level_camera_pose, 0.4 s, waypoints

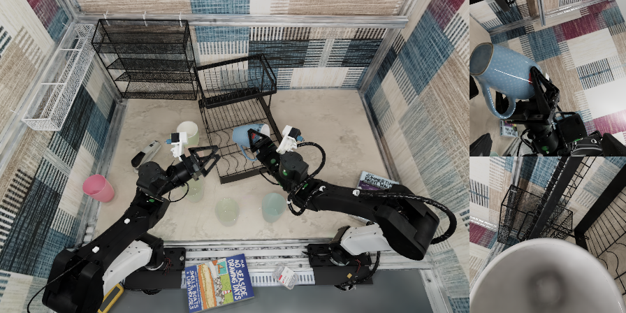R 58 684 476, -48 4 88, 40 90 17, 80. L -70 643 392, 86 -12 50, 4 -96 -28, 93. Camera 920, -1 86 51, 100 2 0
R515671369452504588540590517080 L483661348586488550504404472093

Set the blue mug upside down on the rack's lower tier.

R515657363464482592520594526039 L486659352579483559493402482093
